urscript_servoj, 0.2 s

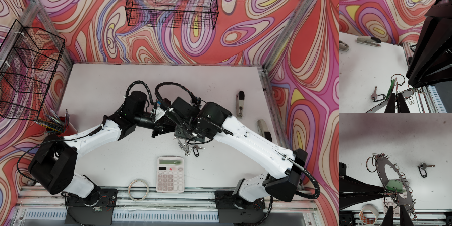R joints 58 86 90 -77 13 64, 199 -70 237, 33 12 -94, -14 -98 -17, 7. L joints -36 87 51 10 60 5, 224 -38 218, -15 -96 -22, -95 7 31, 1. Camera -123 -5 932, 50 0 -87, 1 -100 1
servoj([1.0050, 1.4958, 1.5776, -1.3476, 0.2312, 1.1197]) # right
rq_move(234) # right
servoj([-0.6228, 1.5217, 0.8951, 0.1681, 1.0441, 0.0925]) # left
rq_move(251) # left

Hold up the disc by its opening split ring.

servoj([1.1248, 1.4223, 1.4320, -1.1971, 0.5058, 1.2389]) # right
rq_move(237) # right
servoj([-0.6251, 1.5119, 0.8850, 0.1685, 1.0439, 0.0911]) # left
rq_move(255) # left
